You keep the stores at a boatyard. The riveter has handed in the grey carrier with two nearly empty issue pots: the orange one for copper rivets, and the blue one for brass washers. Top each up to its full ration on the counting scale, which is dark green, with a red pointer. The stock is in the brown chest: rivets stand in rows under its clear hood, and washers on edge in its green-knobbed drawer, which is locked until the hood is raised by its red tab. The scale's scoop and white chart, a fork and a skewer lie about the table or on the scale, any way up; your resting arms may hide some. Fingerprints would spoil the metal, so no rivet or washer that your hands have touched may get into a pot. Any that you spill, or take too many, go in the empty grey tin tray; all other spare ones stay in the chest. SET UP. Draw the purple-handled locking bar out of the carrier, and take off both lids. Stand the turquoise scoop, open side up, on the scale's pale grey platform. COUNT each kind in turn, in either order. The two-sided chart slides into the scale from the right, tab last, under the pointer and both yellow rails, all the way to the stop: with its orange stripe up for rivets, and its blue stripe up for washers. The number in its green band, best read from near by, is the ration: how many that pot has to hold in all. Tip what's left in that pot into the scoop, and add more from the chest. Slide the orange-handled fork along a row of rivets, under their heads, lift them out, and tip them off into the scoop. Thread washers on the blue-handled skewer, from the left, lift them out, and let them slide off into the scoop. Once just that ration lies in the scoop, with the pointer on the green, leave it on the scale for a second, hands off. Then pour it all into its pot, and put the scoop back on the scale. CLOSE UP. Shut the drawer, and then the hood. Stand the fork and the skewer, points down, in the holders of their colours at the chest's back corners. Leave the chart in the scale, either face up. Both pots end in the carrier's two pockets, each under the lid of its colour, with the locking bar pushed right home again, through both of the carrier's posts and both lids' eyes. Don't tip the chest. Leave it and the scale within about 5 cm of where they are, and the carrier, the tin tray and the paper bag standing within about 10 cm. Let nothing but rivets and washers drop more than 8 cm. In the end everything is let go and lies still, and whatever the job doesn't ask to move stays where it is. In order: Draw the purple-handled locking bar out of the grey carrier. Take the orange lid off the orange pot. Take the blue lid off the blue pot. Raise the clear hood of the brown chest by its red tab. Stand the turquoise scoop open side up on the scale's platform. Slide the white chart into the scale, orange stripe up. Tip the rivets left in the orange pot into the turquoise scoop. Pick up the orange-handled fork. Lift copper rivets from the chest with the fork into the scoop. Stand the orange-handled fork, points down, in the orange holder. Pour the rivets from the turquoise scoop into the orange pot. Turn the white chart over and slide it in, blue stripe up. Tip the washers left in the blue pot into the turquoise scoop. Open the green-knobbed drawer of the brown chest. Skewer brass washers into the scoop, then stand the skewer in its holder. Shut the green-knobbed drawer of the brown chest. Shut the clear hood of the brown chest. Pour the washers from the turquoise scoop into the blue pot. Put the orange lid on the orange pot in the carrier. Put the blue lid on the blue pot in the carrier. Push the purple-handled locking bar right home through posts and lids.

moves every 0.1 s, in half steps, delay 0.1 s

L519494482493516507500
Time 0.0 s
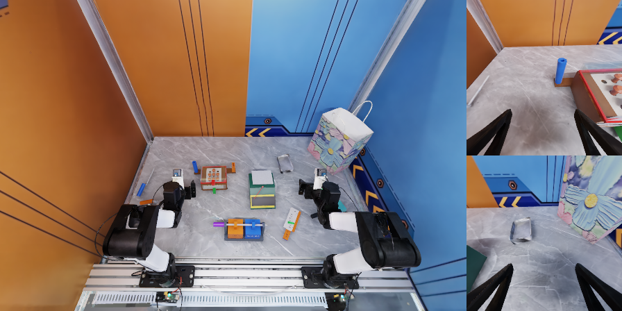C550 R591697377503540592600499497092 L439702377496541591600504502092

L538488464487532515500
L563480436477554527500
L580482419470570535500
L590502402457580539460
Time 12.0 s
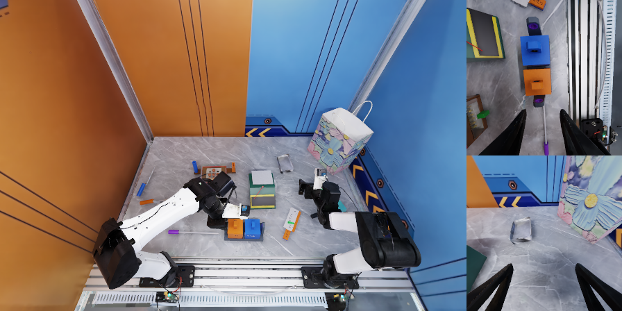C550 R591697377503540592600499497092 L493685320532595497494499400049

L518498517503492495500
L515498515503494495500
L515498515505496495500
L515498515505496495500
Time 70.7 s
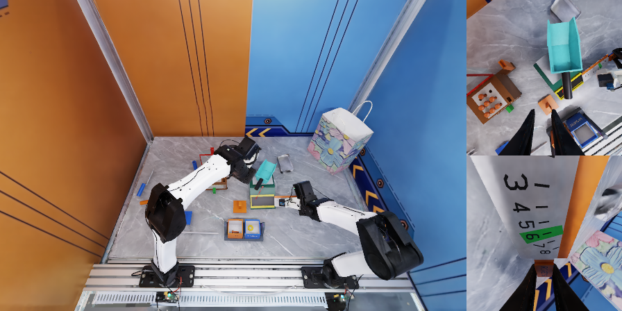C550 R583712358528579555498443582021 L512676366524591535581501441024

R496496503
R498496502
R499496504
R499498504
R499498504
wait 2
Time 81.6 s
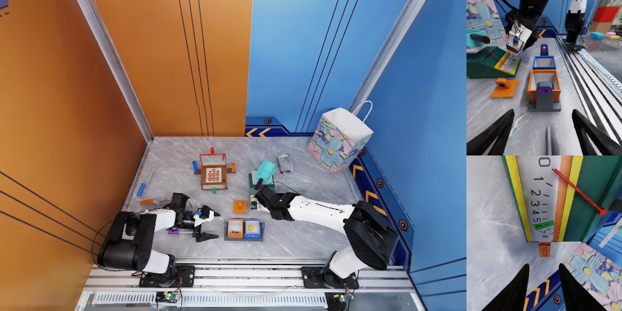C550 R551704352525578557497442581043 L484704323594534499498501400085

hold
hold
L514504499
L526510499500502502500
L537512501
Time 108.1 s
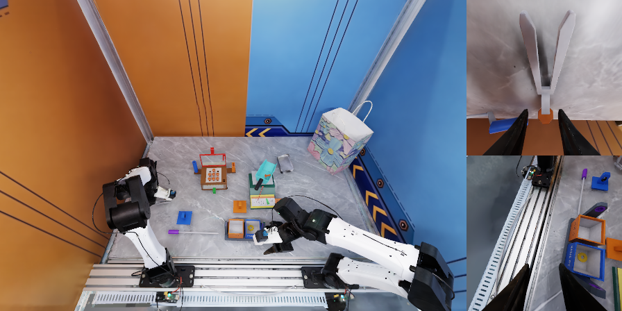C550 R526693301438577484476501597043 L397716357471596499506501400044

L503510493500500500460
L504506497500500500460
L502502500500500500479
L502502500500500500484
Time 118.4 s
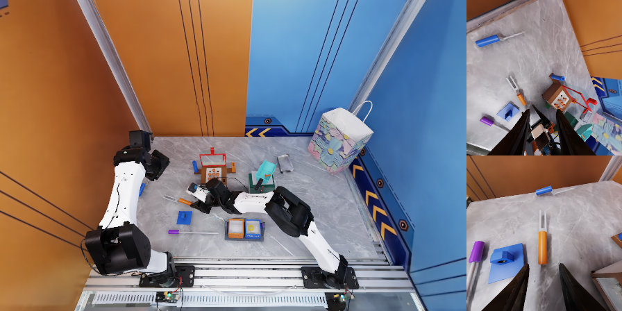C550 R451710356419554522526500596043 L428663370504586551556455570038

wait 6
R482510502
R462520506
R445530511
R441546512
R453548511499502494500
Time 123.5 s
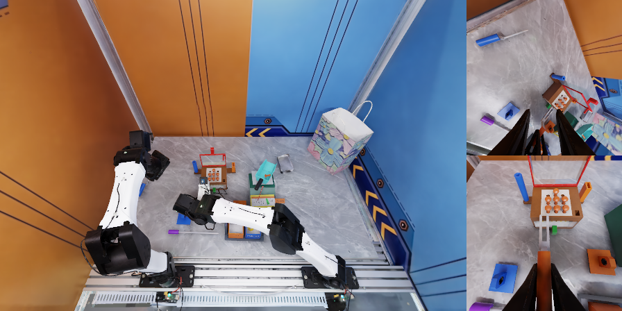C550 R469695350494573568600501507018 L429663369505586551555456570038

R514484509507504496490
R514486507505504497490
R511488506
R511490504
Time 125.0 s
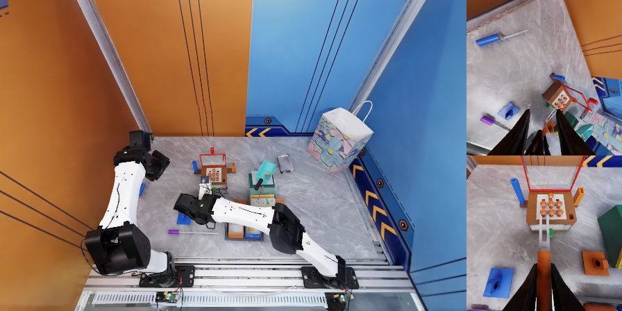C550 R471694351498571570600499504018 L429663369505586551555456570038

hold
hold
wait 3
R498512500
R498520500
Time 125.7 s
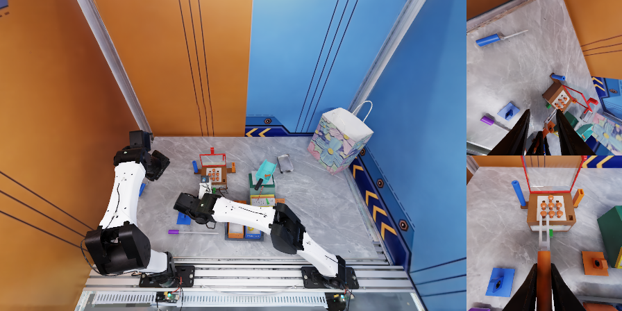C550 R471693351497571570600500504018 L429663369505586551555456570038

R496528503
R495528503498500500490
R495520503
R495518503
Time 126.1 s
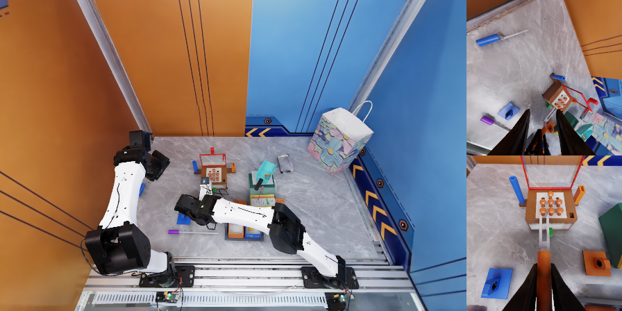C550 R471696351497571570600500504018 L429663369505586551555456570038

R496518503
R498518502
R498518502
R498520502
R498518502
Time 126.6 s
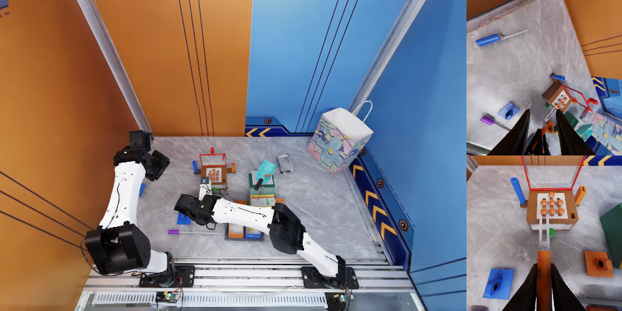C550 R471695352497571570600500504018 L429663369505586551555456570038

R500518500
R500518500
R500518500
R500518500
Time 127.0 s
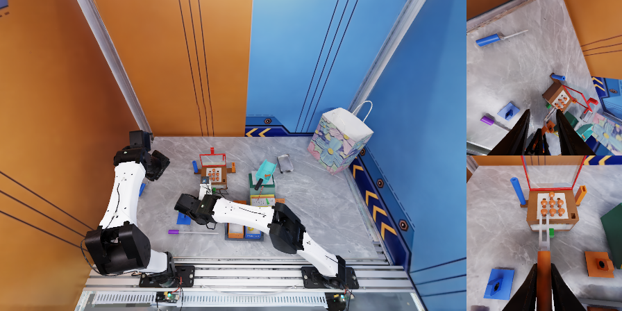C550 R471696352496571570600501504018 L429663369505586551555456570038

R500516500
R500512500
R500504500
hold
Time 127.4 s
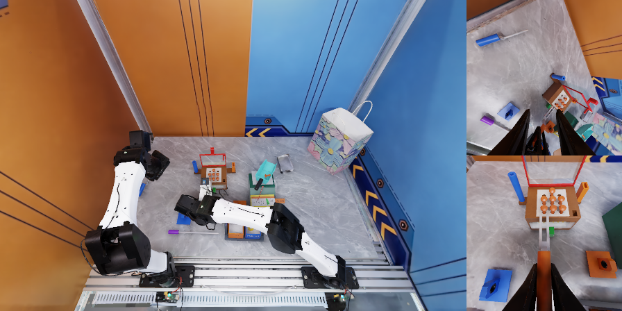C550 R471698352497572569600499504018 L429663369505586551555456570038

R500496500
R500496500
R500496500
R500496500
R500496500
R500496500
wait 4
R499496506
R500496512
R499496516
R498496519
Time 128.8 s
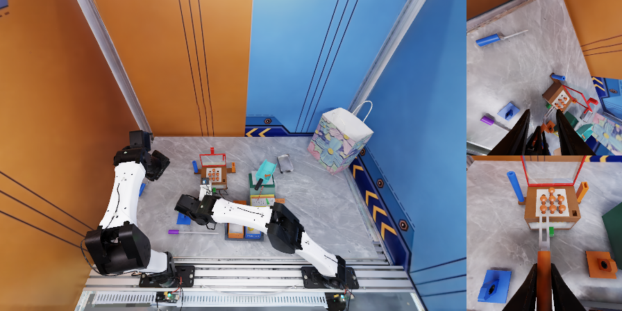C550 R471698352498572569600499504018 L429663369505586551555456570038

R496496519
R493502516
R493506516
R493508518
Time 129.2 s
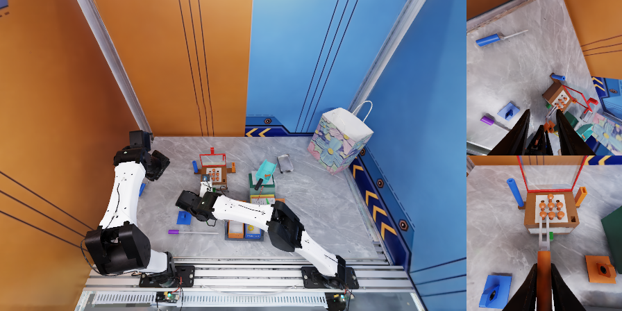C550 R471697355497571570600500503018 L429663369505586551555456570038

R495508517
R498506519
R498506519
R495506517
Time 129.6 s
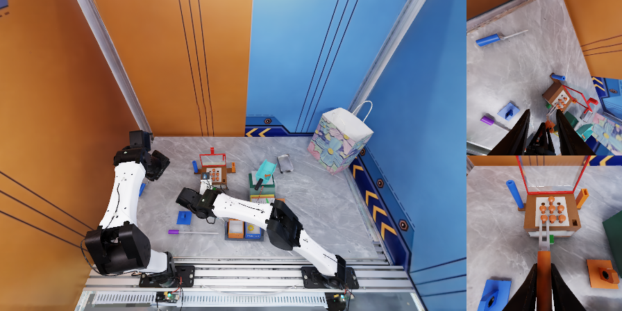C550 R471697358497572570600500504018 L429663369505586551555456570038

R496506519
R496506519
R495506517
R496506519
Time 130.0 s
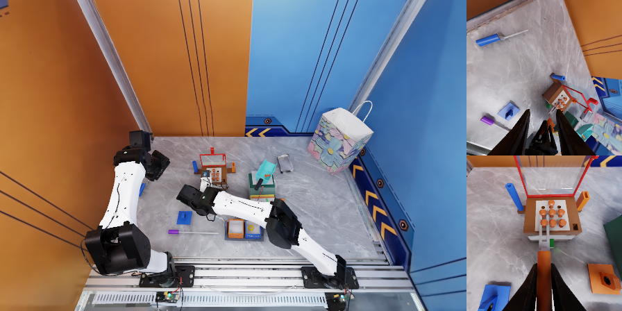C550 R471697361497571570600500503018 L429663369505586551555456570038

R496508519
R497508517
R497508517
R497506517
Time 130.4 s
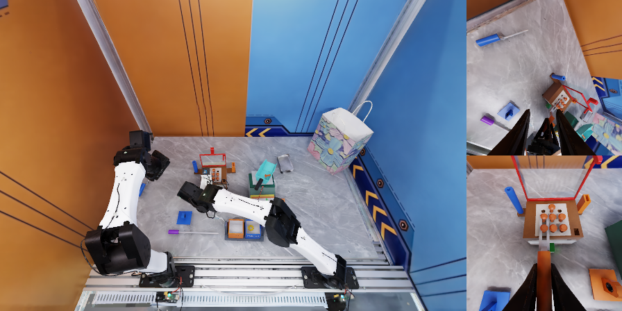C550 R471697363497571570600500503018 L429663369505586551555456570038

R495506517
R496506511
R497508505
R498508500
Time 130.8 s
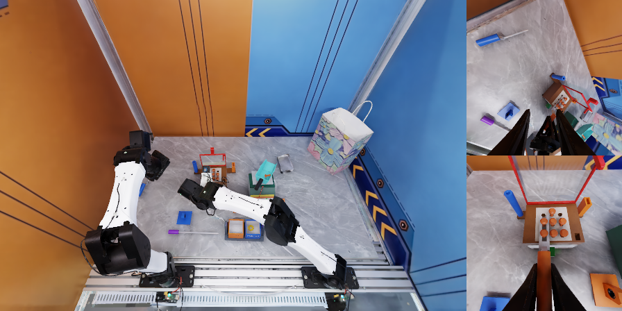C550 R471697366497571570600500503018 L429663369505586551555456570038

R498508498
R498508498
R498508498
R498508498
R498506500
hold
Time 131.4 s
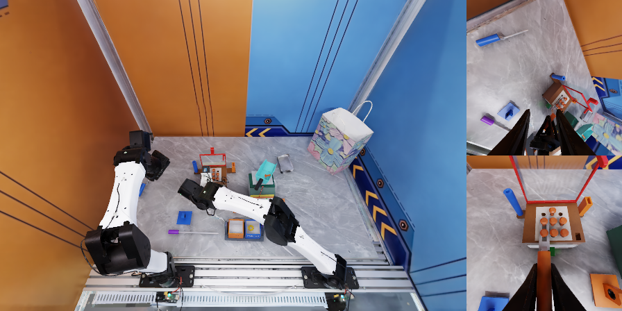C550 R471698366497572570600500504018 L429663369505586551555456570038

hold
R498496500
R498496500
hold
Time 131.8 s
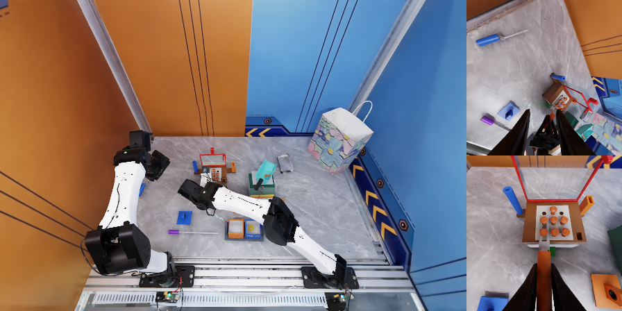C550 R470698366497572569600500504018 L429664369505586551555456570038

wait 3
R497496496504500499490
R494492493508500498490
R497492495508500498490
R500492500506500499490
R500492498506500499490
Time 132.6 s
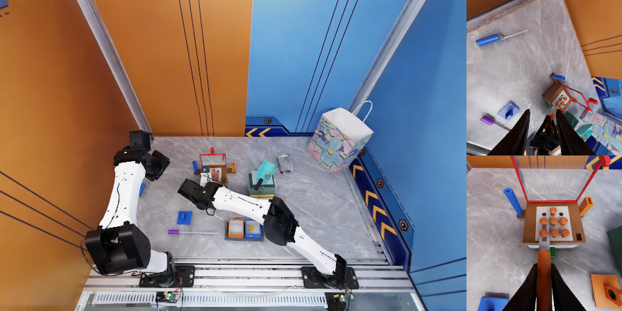C550 R470698366497572570600499504018 L429664369505586551555456570038

R498492498
R500494498
R498492498
R498494498
R500496498
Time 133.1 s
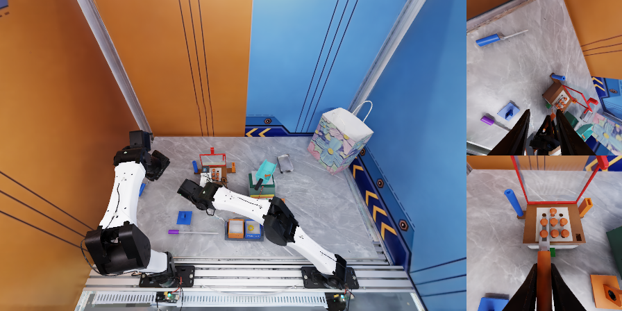C550 R470697366498571571600499504018 L429664369505586551555456570038

hold
hold
R500494500
R500492500
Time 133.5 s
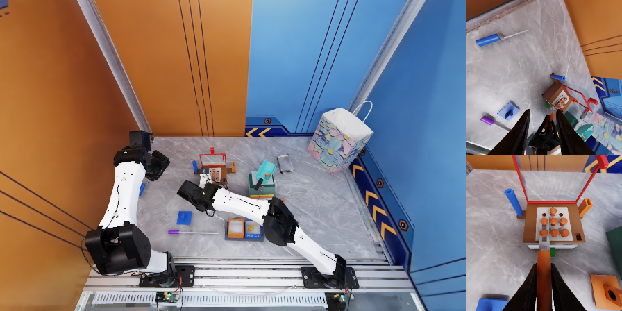C550 R470698366498570571600498504018 L429664369505586551555456570038

R500494500
R500494500
R500494500
R500494500
R500494500
R500494500
R500494500
R500494500
R500494500
R500494500
R500494500
R500494500
R500494500
R500482500509500502490
R500470498519500502490
R500456498529500502490
R494444501536500505490
R493450507530502506490
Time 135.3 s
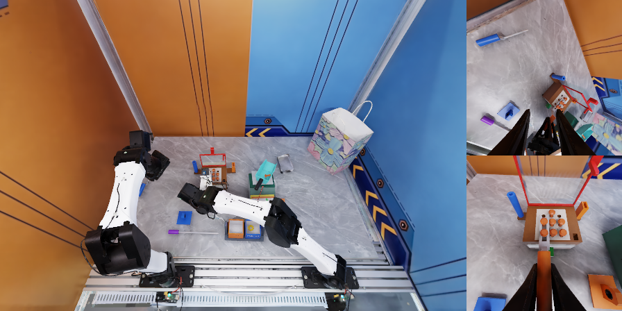C550 R471696364498565576600497505018 L429664369505586551555456570038

R492460512522504506490
R495474513513504505490
R498484511509502504490
R498486509507502503490
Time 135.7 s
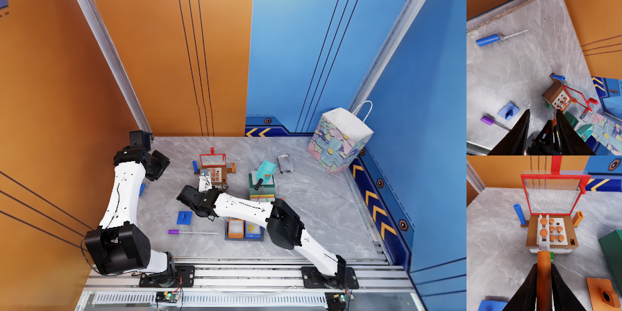C550 R470692364497559581600498505017 L429664369505586551555456570038

R497488507507502503490
R499488506505502503490
R497490505
R498492502
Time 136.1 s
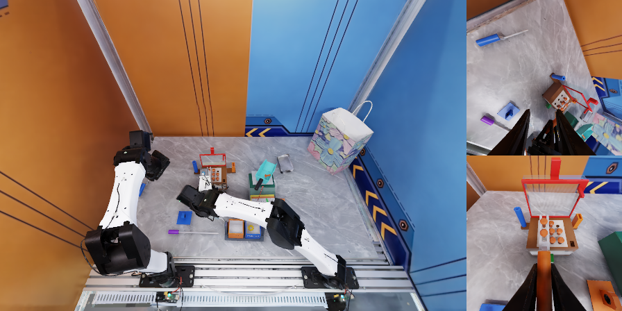C550 R470691365497557582600498504018 L429664369505586551555456570038

R498494500
R498494500
R498496500
R498496500
R498496500
R498496500
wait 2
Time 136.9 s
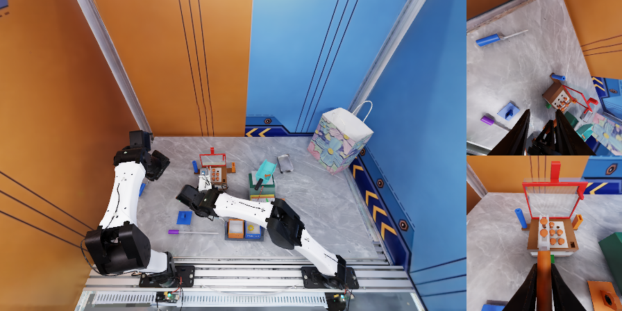C550 R470690365497556583600499504018 L429664369505586551555456570038

hold
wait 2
R519484494497494496490
R536466489497486495490
R563444477494474493490
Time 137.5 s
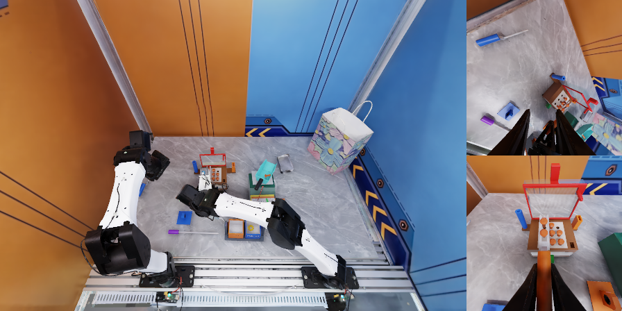C550 R471689365497556583600498505017 L429664369505586551555456570038

R569428468493464493490
R583436475491458496490
R588454480491454496490
R596488489489452494490
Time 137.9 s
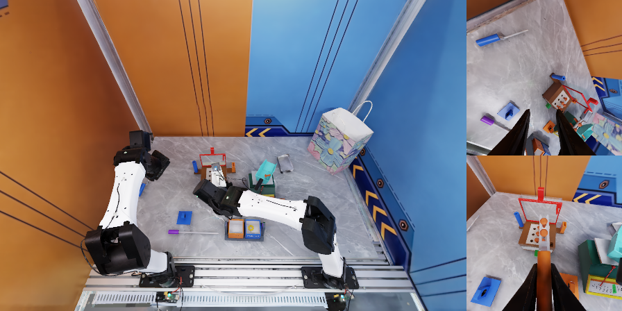C550 R489673359485558580598495521017 L429664369505586551555456571038

R593506496489452494490
R590516500487452496490
R588518501487452498490
R585516497488450502490
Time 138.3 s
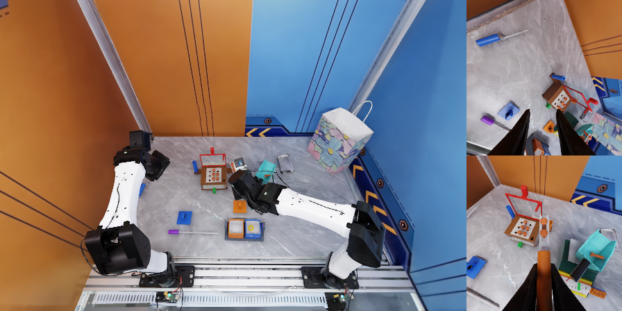C550 R508671360476562575594494535017 L429664369505586551555456571038

R584514493489450504490
R584518489491448506490
R583522487493448506490
R581530486495448507490
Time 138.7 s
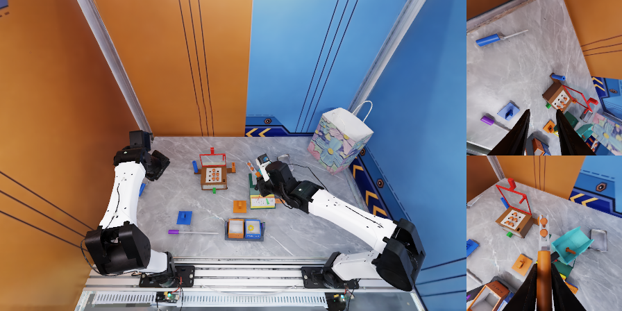C550 R529670362465564568588497548017 L429664369505586551555456571038

R579534486498450509490
R575538489504452511490
R569538490509454515490
R547532492511456516490
